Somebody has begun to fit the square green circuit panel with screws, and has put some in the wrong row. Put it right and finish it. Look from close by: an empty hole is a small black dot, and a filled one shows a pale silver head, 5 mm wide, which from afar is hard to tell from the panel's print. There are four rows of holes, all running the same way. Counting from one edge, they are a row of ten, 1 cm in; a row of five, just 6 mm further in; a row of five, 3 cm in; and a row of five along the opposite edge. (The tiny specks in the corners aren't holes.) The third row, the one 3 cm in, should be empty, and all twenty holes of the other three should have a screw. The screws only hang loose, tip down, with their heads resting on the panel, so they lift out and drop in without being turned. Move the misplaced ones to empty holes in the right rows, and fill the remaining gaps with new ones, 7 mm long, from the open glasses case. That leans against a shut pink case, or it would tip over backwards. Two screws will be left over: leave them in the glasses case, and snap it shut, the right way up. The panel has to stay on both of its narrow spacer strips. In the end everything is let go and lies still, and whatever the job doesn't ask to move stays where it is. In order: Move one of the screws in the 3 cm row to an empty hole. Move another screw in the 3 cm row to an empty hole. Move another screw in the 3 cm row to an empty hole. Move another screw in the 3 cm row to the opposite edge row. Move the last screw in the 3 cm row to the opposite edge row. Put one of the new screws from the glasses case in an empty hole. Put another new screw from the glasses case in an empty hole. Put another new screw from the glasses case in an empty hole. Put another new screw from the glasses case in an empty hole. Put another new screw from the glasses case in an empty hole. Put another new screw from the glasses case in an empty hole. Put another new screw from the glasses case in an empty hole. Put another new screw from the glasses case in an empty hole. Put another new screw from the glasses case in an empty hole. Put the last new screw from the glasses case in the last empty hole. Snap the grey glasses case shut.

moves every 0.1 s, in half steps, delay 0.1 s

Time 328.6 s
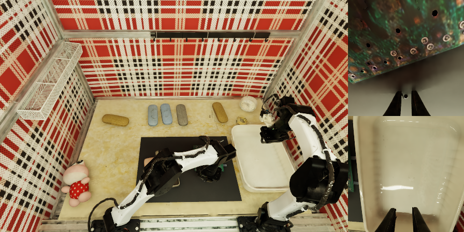C550 R612681369498599515599500513020 L547718337497600493591500459015

L498506499
L498506499
L498506499
L498504499
L498504499
L498504499
L498504499
L498504499
L500504500
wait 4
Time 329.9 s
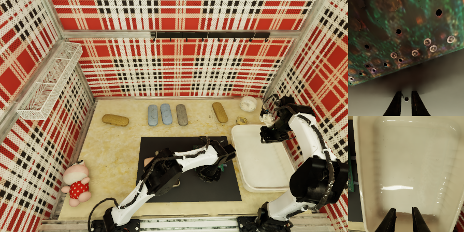C550 R612681369498599515599500513020 L547719337496600493591500459015

hold
L500498500500500500495
L500498500500500500495
L500498500500500500495
L500498500500500500495
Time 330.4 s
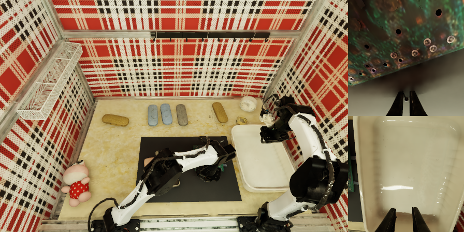C550 R612681369498599515599500513020 L547719337496600493591500459007

L500498500500500500495
hold
hold
hold
L500498500500500500507
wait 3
L505478503503500495500
L509458504504500491500
L510448507508500488500
L512440508509500486500
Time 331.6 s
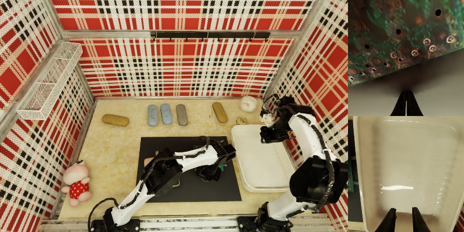C550 R612681369498599515599500513020 L547719337497600493591500459003

L510418511523496484500
L511400514538492481500
L510406520552490481500
L514422527561486480500
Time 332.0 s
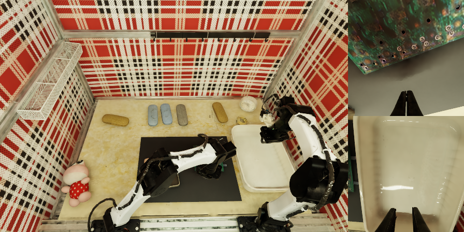C550 R612681369498599515599500513020 L546710338502600504592500460003

L519452534562484481500
L518470542562480481500
L519476549565478480500
L521468552568478475500
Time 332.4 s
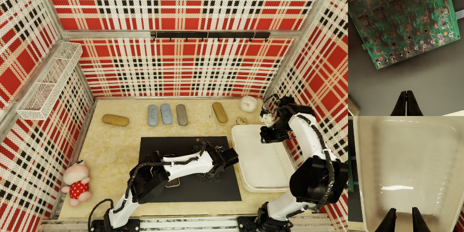C550 R612681369498599515599500513020 L546709340503596528593507465003

L528458553569480471500
L528450553570480470500
L529448554571480468500
L528448552571480468500
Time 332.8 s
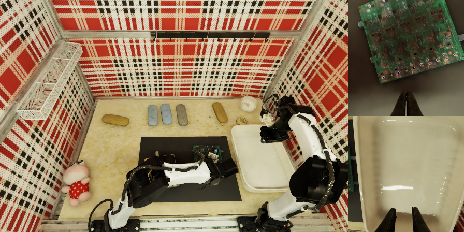C550 R612681369498599515599500513020 L547711343505587550595511471003

L526446548571480468500
L524444547572480466500
L522446542567480468500
L520454536563480471500
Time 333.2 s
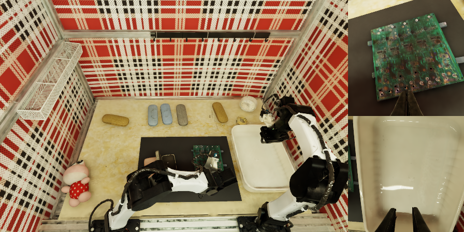C550 R612681369498599515599500513020 L549710349508566575597510480003

L519470525547486476500
L512492512533490483500
L505500504520492490500
L504500502515494492500
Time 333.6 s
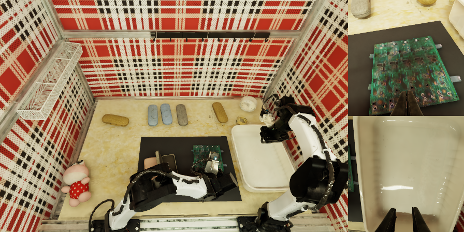C550 R612681369498599515599500513020 L551710351509554584599506485003

L505498498513496491500
L504502497511496492500
L503508495510496494500
L501510494509496495500
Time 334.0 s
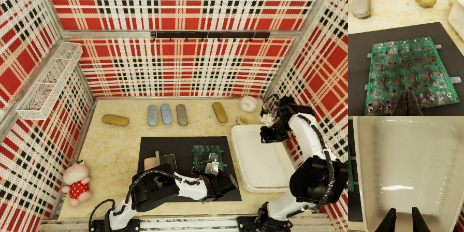C550 R612681369498599515599500513020 L551711351510552585599505486003

L500508496509496495500
L498502495509496495500
L499496497508496493500
L497494496508496493500
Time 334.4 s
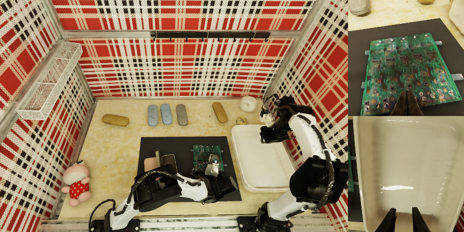C550 R612681369498599515599500513020 L552713351510552585599506485003

L498494499508496493500
L496494498507496495500
L498492499507496495500
L499492497507496495500
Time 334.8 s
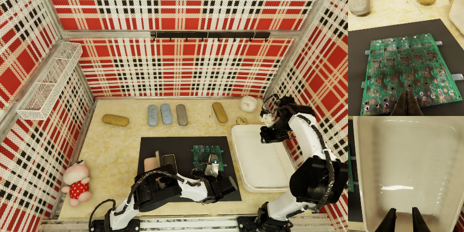C550 R612681369498599515599500513020 L551713351510550586599505486003

L501492498506498496500
L500494500
hold
hold
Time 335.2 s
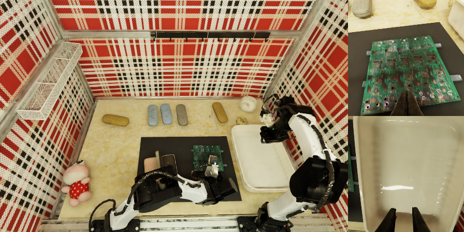C550 R612681369498599515599500513020 L552713350510548587599504487003

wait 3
L498506499
L498512499
L498518499
L500518500
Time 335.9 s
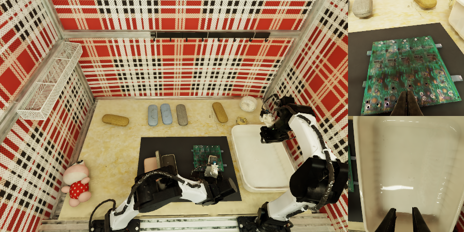C550 R612681369498599515599500513020 L551713350510548587599504487003

L500518500
L498516499
L497512501
L500512500
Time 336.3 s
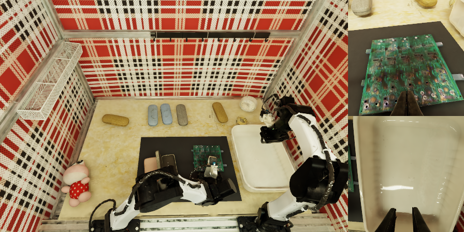C550 R612681369498599515599500513020 L551714350510548587599503487003

L500510500
L500510500
L500508500
L500508500
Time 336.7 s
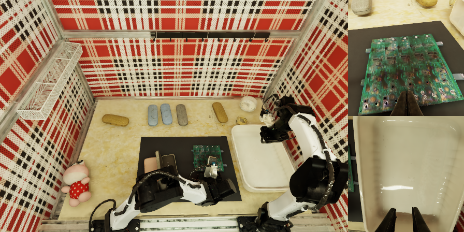C550 R612681369498599515599500513020 L551715350510548587599503487003

L500504500
hold
hold
hold
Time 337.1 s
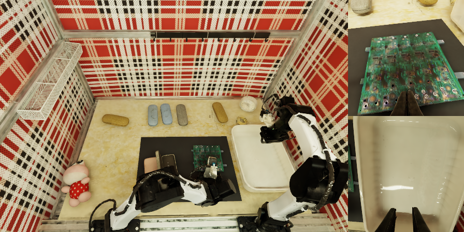C550 R612681369498599515599500513020 L551716350510548587599504487003

L500506500500508513500
L500512500501514530500
L502512501503514526500
L503512499500510518500
L504504500501506507500
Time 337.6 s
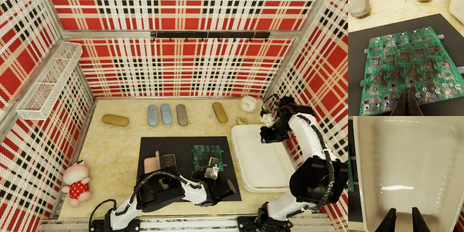C550 R612681369498599515599500513020 L551717350509548587598513483003

L503502499
hold
L500504500
L500504500
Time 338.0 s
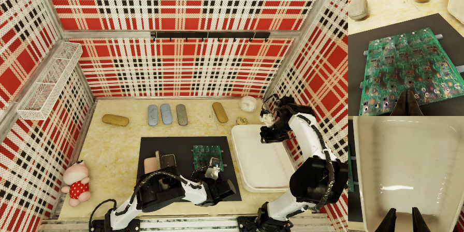C550 R612681369498599515599500513020 L551717350510548587597515481003

L501504498
L501504498
hold
hold
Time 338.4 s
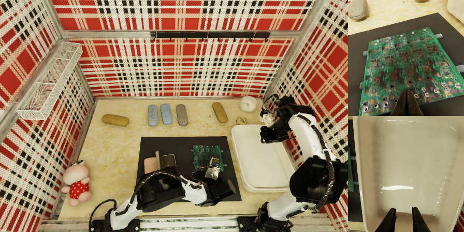C550 R612681369498599515599500513020 L551717350510548587597515481003

hold
hold
L501504498
L503504499
L503504499
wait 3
L500502500
L500502500
L500502500500500500514
L500502500500500500506
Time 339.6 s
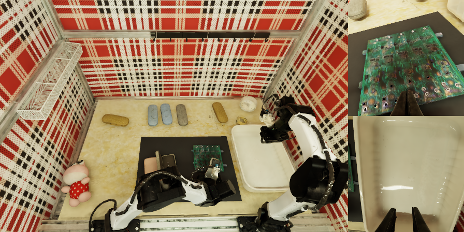C550 R612681369498599515599500513020 L551718350510548587597515481006

hold
hold
hold
hold
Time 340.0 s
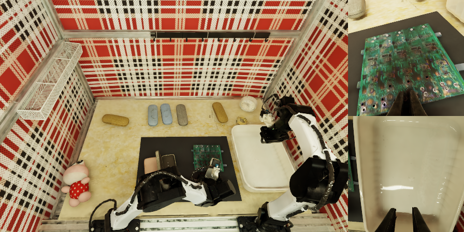C550 R612681369498599515599500513020 L552718350511548587597515480009

hold
L502480501502500496500
L505460503503500493500
L507454503504500491500
L507446503503500488500
L496434503495508497500
L484424501484518506500
L471426499478528514500
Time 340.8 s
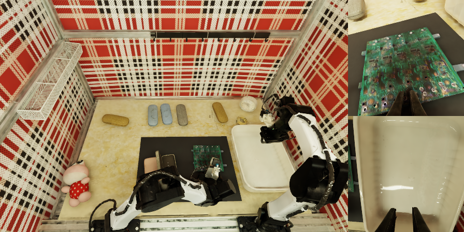C550 R612681369498599515599500513020 L551716350512550586596515478009

L463438502473532518500
L459462498471534524500
L457482493467538526500
L451488487466540528500
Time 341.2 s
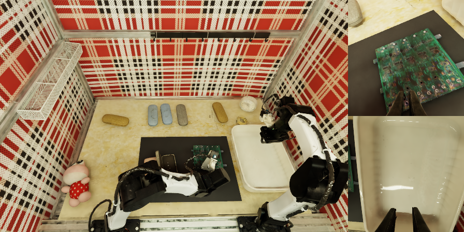C550 R612681369498599515599500513020 L545708351517562577591519464009

L449486486467540526500
L449480486468540525500
L450478485468542525500
L446480483466542524500
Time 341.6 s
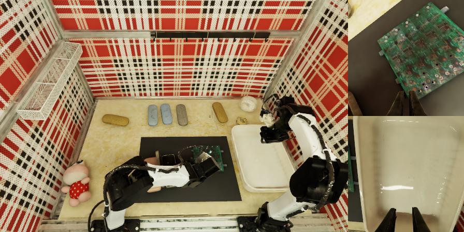C550 R612681369498599515599500513020 L536709351518576562581524446009

L446480483466542524500
L448476484467542522500
L452468485468542520500
L453464486471542519500
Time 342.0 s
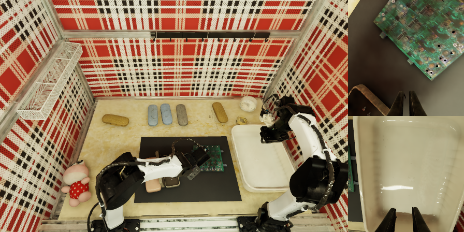C550 R612681369498599515599500513020 L526710350514589543566524429009

L453462486471542519500
L454464485471542519500
L452466485469542518500
L452474484468540520500
